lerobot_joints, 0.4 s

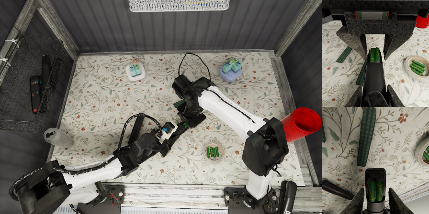R joints 37 112 96 -74 -8 87, 279 -63 113, -10 11 -99, -76 -65 1, 35. L joints -55 79 26 28 -5 -3, 230 -4 117, 58 -69 -43, -77 -64 0, 34. Camera -1 -3 868, 42 7 -90, 2 -100 -6
{"right_j1.pos": 36.7, "right_j2.pos": 112.3, "right_j3.pos": 95.8, "right_j4.pos": -73.6, "right_j5.pos": -7.5, "right_j6.pos": 86.9, "right_grip.pos": 39, "left_j1.pos": -55.3, "left_j2.pos": 79.0, "left_j3.pos": 26.3, "left_j4.pos": 27.8, "left_j5.pos": -5.2, "left_j6.pos": -2.6, "left_grip.pos": 37}

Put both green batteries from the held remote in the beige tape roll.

{"right_j1.pos": 36.7, "right_j2.pos": 112.3, "right_j3.pos": 96.1, "right_j4.pos": -73.6, "right_j5.pos": -7.5, "right_j6.pos": 86.9, "right_grip.pos": 38, "left_j1.pos": -55.3, "left_j2.pos": 79.0, "left_j3.pos": 26.3, "left_j4.pos": 27.8, "left_j5.pos": -5.2, "left_j6.pos": -2.6, "left_grip.pos": 0}
